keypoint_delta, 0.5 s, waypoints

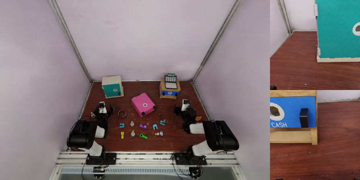R 374 792 485, 6 32 95, 100 4 -8, 77. L -269 762 468, -20 13 97, 98 8 20, 96. Camera 873, -1 77 64, 100 2 0

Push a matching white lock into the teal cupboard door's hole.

R509480533607585457509610387
